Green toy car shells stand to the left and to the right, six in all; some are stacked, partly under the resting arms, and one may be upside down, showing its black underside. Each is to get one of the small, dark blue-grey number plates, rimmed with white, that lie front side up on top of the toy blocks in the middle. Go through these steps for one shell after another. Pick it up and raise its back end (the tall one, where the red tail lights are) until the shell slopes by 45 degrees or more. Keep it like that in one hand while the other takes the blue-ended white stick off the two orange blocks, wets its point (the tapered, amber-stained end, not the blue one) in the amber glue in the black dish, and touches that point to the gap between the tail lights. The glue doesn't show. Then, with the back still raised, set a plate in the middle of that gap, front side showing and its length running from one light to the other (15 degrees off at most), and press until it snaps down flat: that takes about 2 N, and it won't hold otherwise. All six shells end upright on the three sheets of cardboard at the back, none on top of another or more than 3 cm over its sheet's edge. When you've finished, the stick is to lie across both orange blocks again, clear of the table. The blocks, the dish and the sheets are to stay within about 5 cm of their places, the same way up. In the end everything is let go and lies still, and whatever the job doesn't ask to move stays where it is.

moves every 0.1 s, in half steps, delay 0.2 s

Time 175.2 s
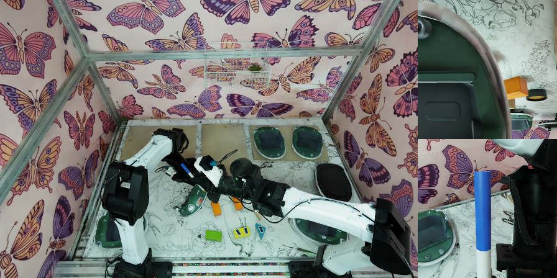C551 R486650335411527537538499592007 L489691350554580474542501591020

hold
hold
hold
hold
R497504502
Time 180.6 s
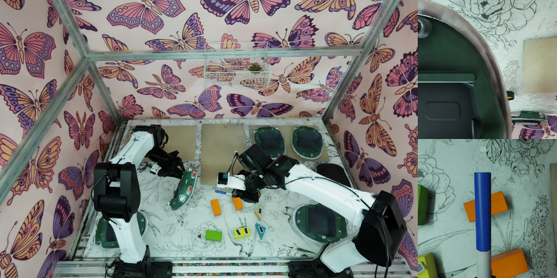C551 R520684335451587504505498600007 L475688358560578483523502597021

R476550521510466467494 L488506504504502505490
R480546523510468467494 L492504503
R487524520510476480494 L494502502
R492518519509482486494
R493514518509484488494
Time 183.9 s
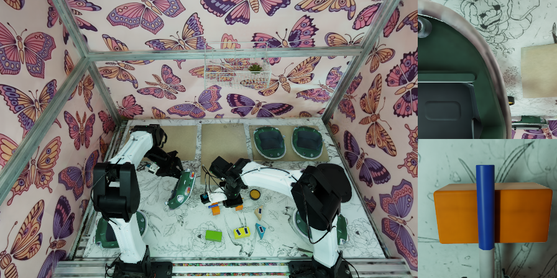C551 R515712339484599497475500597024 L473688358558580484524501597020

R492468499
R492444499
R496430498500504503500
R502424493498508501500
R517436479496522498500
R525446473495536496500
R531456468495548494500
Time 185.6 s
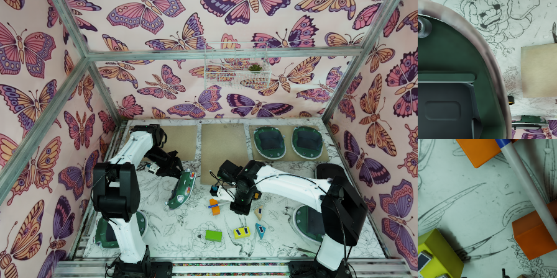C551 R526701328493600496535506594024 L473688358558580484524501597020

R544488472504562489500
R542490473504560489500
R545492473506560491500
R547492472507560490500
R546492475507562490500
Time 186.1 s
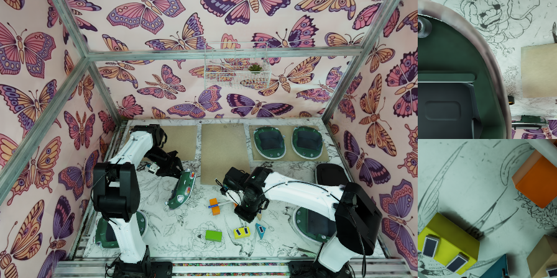C551 R533701322497600497564504577024 L473688358558580484524501597020

R541492478508558491500
R539494482508554491500
R536494485508546491500
R526492491508532494500
R524494492508528494500
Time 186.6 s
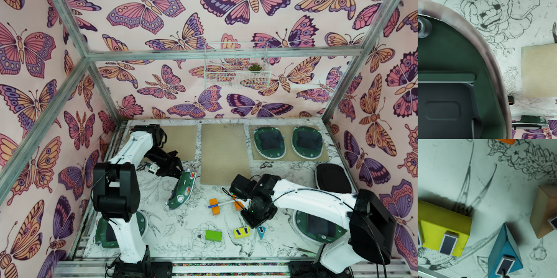C551 R540701317502600498586499551024 L473688358558580484524501597020

R525494493508526494500
R527494492508526494500
R527494492508526494500
R527494492508526494500
R522494493506520495500
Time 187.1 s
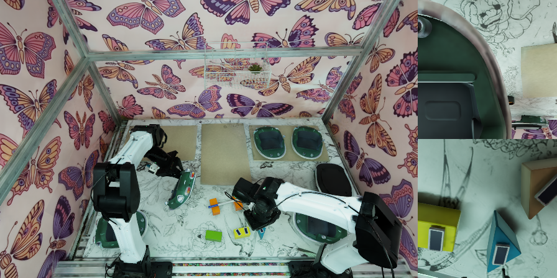C551 R543701315504600498592497538024 L473688358558580484524501597020

R518494497508514497500
R513492500508508497500
R511492501508506497500
R512492503506504498500
R511492504506504498500
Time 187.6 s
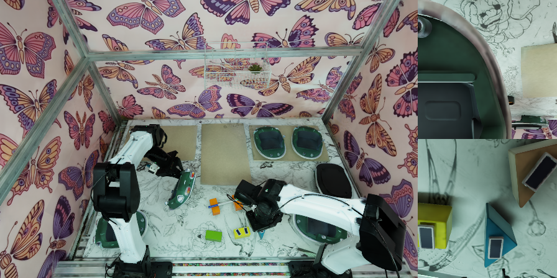C551 R545702314505600498595496532024 L473688358558580484524501597020

R511494501506504498500
R508496501
R506500501
hold
hold
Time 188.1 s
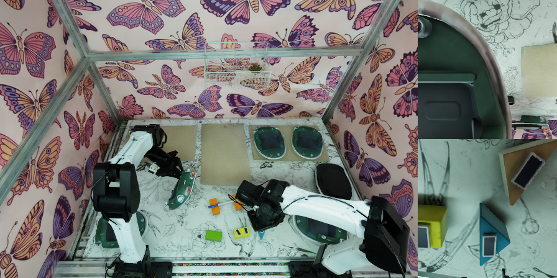C551 R546701314505600501595494530024 L473688358558580484524501597020

hold
R503516500500502500500
R505530504
R505536506500504500500
R496526511
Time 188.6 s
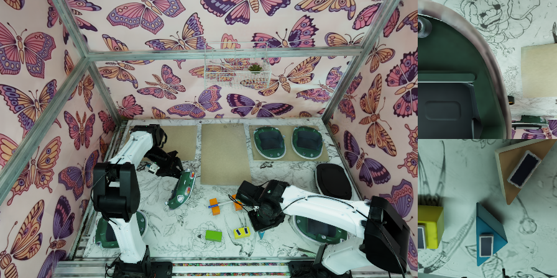C551 R547702314507600501595493529024 L473688358558580484524501597020

R490524513
R490524513
R493528510
R493520510
R493520510
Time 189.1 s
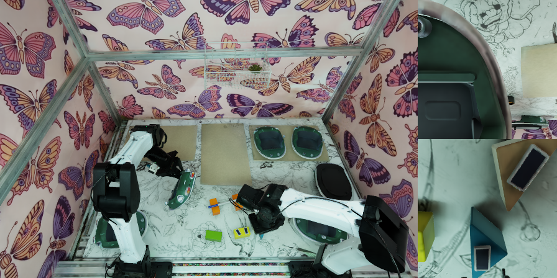C551 R547706313507600501595493529024 L473688358558580484524501597020

R493520510
R494524509
R496520508
R494514509
R494510509
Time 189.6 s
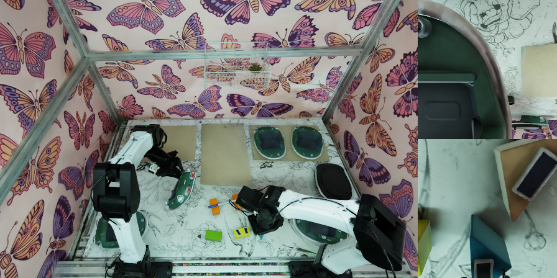C551 R547709313507600501595493529024 L473688358558580484524501597020

R494508509
R496508508
R498508507
R498506507
R498504504
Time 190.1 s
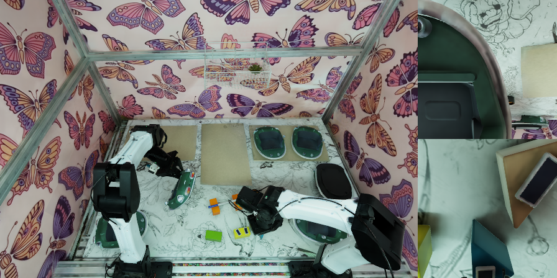C551 R547710314506600501596493529024 L473688358558580484524501597020

hold
hold
hold
hold
R502500499498500501476
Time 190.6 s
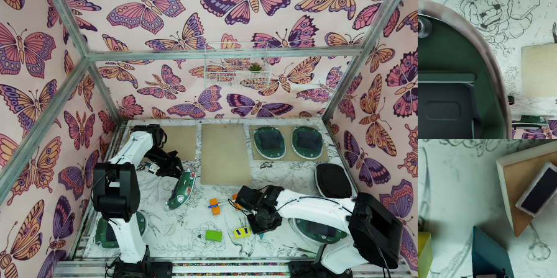C551 R547711315506600502596494528024 L473688358558580484524501597020

R502500499498500501476
R502500499498500501491
R500500497500500500490
R500500497500500500490
R493472500498502501490 L529504488500510500490
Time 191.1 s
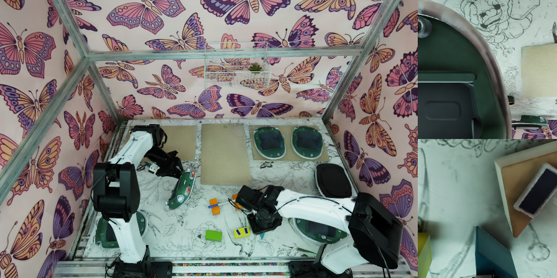C551 R547711315506600502596494527011 L473688358558580484524501597020

R488444504500504503490 L555508476500518500490
R467426513503512508490 L575512463500526500490
R446418521505520514490 L587514456500532500490
R440426521505526516490 L581512458501530502490
R438432517502530516490 L550508477503518500490
R434438516499532516490 L526506491501508502490
R429440516499532516490 L507506500
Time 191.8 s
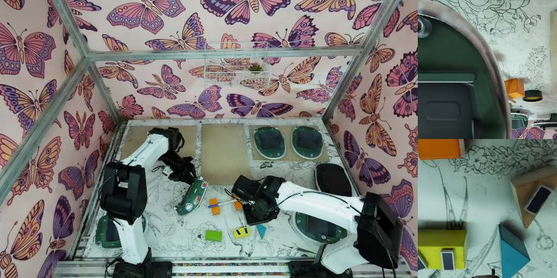C551 R539699320500600505598499519011 L487690350554580474542502591020

R446454509500526513490 L501504504
R448452507498526514490 L501504504
R445448507498528514490 L501504504
R430436514499532518490 L500504503
R423430511499534521490 L500504503
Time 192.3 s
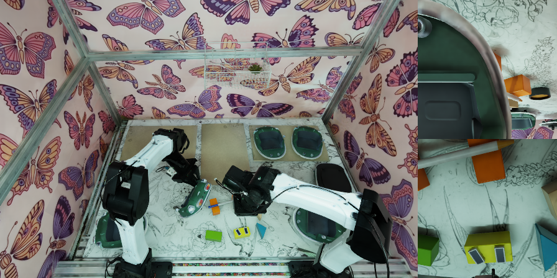C551 R529690323492599507600508503011 L489690349554580473544501590020

R426430509497534522490
R431434505496534521490
R432434504494534522490
R431432502491534522490
R436434501493532520490
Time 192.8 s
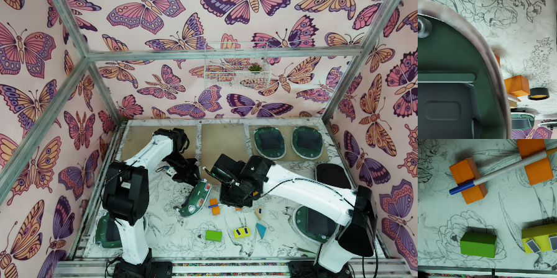C551 R515677327480597511596521484011 L489690350554580473543501590020

R441442502492524516490
R451454502493518510490
R457464503494512505490
R464472500494508502490
R472476496496506501490
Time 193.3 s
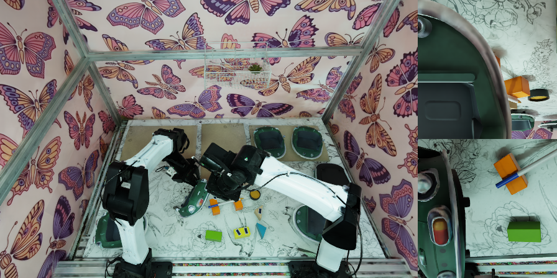C551 R503666330472595512590530468011 L489691350553580473543501590020

R482482493
R485488494
R482494496497502500490
R477498500497500500490
R474498499498500497490
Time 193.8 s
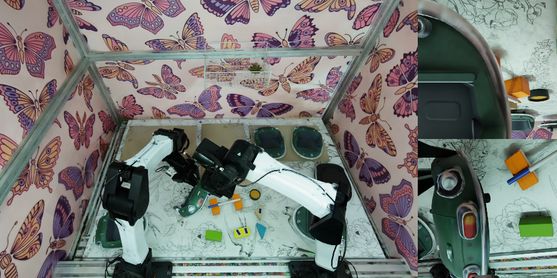C551 R500664330473596511589529465011 L489691350553580473543501590020

R476498498
R480496497
R489496496
R494494495
R492492496
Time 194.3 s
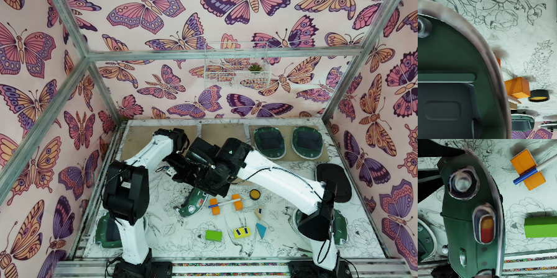C551 R497665331475596509590526465011 L489691350553580473543502590020

R490490497
R490490497
R490492497
R495498496
hold
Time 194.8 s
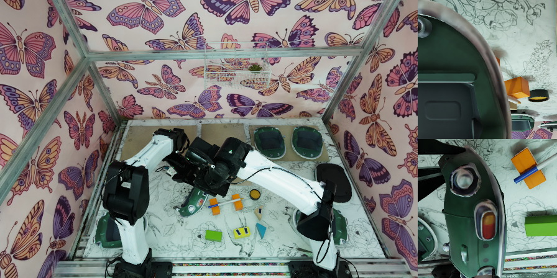C551 R496664331474596509590527465011 L489691350553580473543501590020

hold
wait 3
R501508504
R501518504
R499526506
R499528508
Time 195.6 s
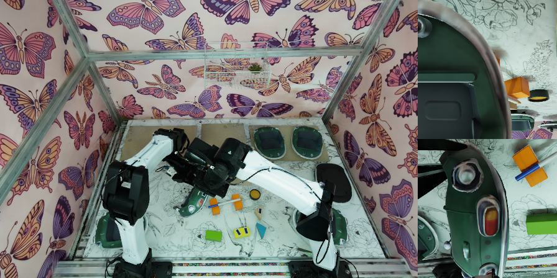C551 R496665331475596509590527465011 L489691350553580473543501590020

R494518509
R492512509
R491508504500500507490 L504496499
R493510500 L504496499
R493510500 L504496499
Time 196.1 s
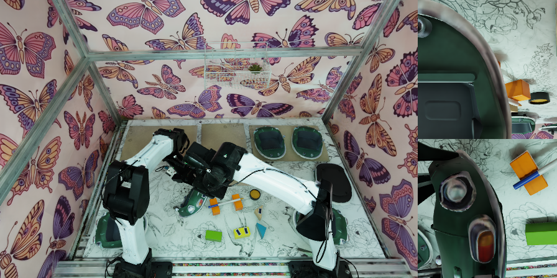C551 R495670332477597510590525464011 L488691350552581473544502590020

R493514500 L504494499
R494510499 L504494499
R496506498 L505494496
R495504496 L505492496
R495504496 L505492496
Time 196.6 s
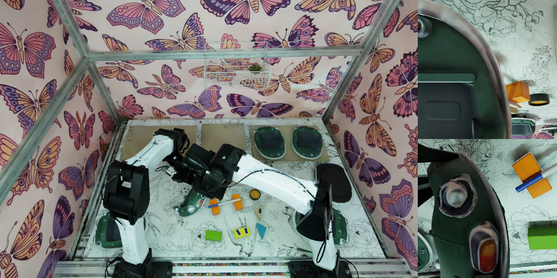C551 R495672333476597510590526464011 L488692350552581473544501590020

R495504496 L505492496
R496504498 L505492496
R496504498 L505492496
R496504498 L503492498
R496504498 L503494498
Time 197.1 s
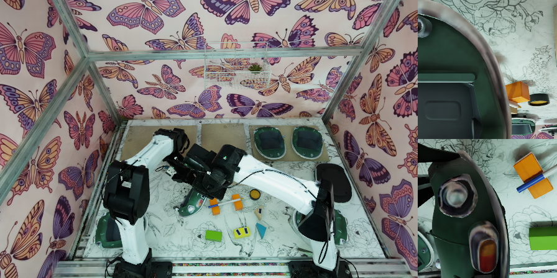C551 R495672333475596511589527464011 L488692350552581473544501590020

R496504498 L503494498
R496504498 L505494496
R496504498 L505494496
R498504497 L503494498
R498504497 L503494498
R499504498 L503494498
L503494498
